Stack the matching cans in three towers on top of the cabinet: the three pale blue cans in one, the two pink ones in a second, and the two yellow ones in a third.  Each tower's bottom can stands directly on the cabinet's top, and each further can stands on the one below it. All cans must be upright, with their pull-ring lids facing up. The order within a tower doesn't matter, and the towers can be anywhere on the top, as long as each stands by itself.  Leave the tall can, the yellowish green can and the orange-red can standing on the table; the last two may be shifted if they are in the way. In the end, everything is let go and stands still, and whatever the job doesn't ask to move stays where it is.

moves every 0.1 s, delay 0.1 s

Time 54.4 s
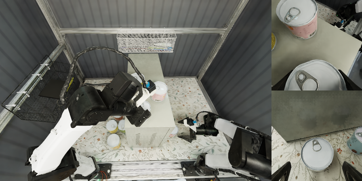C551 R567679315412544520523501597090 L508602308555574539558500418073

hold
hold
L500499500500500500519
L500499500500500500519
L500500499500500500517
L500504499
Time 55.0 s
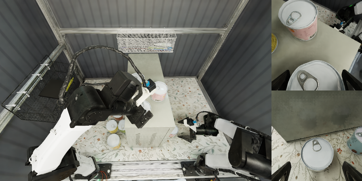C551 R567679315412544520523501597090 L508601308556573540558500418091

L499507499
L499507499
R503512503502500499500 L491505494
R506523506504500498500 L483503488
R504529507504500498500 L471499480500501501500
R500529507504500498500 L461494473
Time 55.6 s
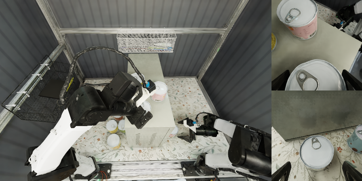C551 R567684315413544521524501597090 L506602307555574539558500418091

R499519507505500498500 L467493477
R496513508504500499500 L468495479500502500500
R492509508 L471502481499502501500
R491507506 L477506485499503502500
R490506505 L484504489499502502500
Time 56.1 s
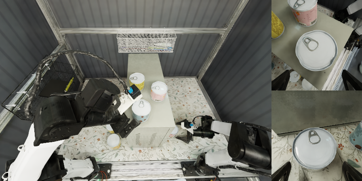C551 R566689316414545522523496597090 L494599299558571540557500418091

R490504506499500501500 L492503494
R488503506 L497505497499502502500
R488502508 L498505498499502502500
R488501508 L498504498499502502500
R489501509 L498503498
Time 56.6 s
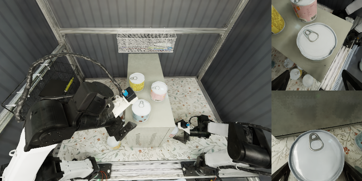C551 R562691316413546521522499597090 L492599298558571540556501417091

R489500510 L498503498
R490500510 L498502498
R492499509 L499502499
R493499508502502500500 L499501499
R492499507501501500500
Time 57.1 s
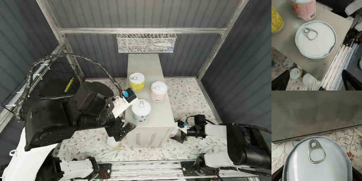C551 R559692317413545521523500597090 L492599297557572539555501417091

R492499506
R494499505500500501500
R497499503499501501500
R498499502
R498499502
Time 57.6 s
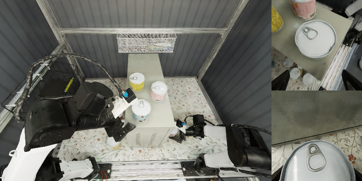C551 R557693317413545521524503597090 L492599297557572539555501417091

R498499503
R498498503
R498498502
R498499502
R499499501
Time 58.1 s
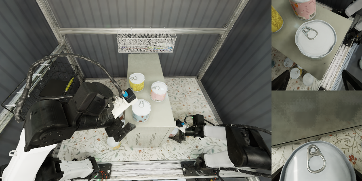C551 R556693317413545521524503597090 L492599297557572539555501417091

hold
hold
hold
R500500500500500500460
R500500500500500500460
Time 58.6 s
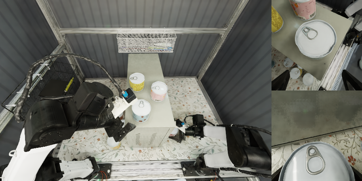C551 R556692317413545521524502597082 L492599297557572539555501417091

R500500500500500500460
R500500500500500500460
R500500500500500500460
R503487500 L487501494501501499500
R507475501500502500490 L474503487501502498500
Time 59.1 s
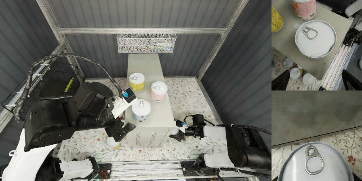C551 R556692317413545521524502597074 L491600297557573539555501417091

R507474502 L474501487502503498500
R508464506502503502490 L475503487503505496500
R509460505500503502490 L478512489502507497500
R510453504500503502490 L478520492502508498500
R509448504500504503490 L483520496504510495500
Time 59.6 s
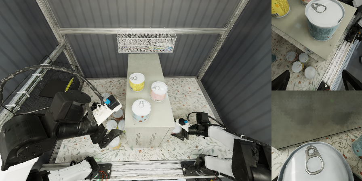C551 R559681318415547525528500596074 L477605293557571541558500418091

R507448502499504503490 L488521499505512493500
R506448499498504503490 L492524501506514492500
R503461499498502503490 L501513500506516493500
R503461500498503504490 L506514503507517493500
R503458500497504504490 L506518505508517492500
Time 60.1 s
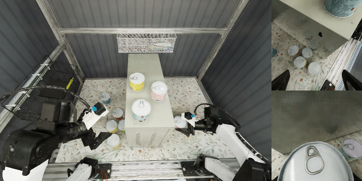C551 R562666319416547529532499595074 L468615295560568542558500418091

R504448503499505503490 L500529510506513492500
R503456504501504503490 L502517508506511493500
R502457503500504503490 L505514509508511493500
R501458501498505503490 L506517513508510492500
R501448503499505503490 L502527518506508491500
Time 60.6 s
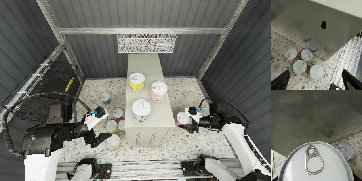C551 R563652320418547532537502593074 L466628299567563539550500414091

R501456503501504503490 L503517514506506493500
R500457502501504503490 L503515516507506493500
R500457501499504503490 L503518518507506492500
R499447503501505503490 L501527521505505491500
R499455503502504502490 L501517516504505492500
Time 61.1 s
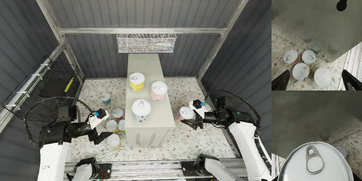C551 R563639321419547536542502591074 L465639305571559539548500412091

R498458502501504502490 L501516517505505492500
R497457501500504502490 L501518519507505492500
R497447503501504502490 L500529520505505491500
R497457503502503502490 L501518515505504492500
R496460504501503502490 L499516515506504492500
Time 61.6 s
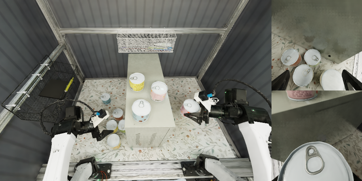C551 R563623322421546541547500588074 L463652312574556537546498411091

R496461504499504502490 L497519516506505492500
R495450506501505502490 L496527517505506491500
R497459505503504502490 L499519512504505492500
R495460504502505502490 L496518510506506492500
R493460505500505501490 L493517509508507491500
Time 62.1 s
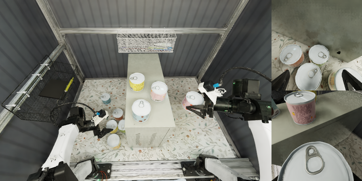C551 R561609322423546545551502586074 L460664319578551536543498410091

R491450507502506501490 L489527509506507490500
R495459507504505501490 L495519504504506491500
R494462507503506501490 L496514501506507492500
R492465508502506501490 L496510500507507492500
R490461510503506501490 L494513500504506491500
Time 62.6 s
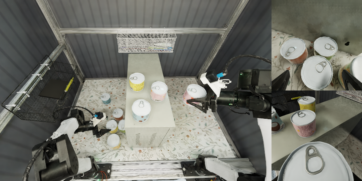C551 R558597323425547547554503584074 L455675322582548532537499407091

R493463510504507501490 L495508500504505491500
R494468510504507501490 L499498500504503492500
R495473510505506501490 L502491499503502493500
R495476510505505501490 L505488499501501493500
R497477510506505501490 L505488499499500492500
